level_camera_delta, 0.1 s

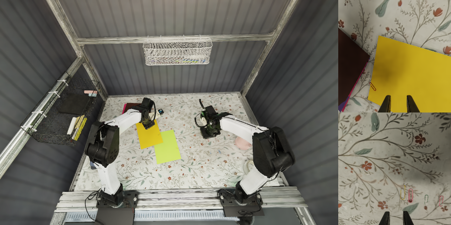R 208 758 407, -5 98 20, 97 0 25, 17. L -158 749 504, 1 92 38, 52 32 -79, 20. Camera 821, -2 79 62, 100 3 0

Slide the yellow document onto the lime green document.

R501502500500500500499 L529507461475483490499
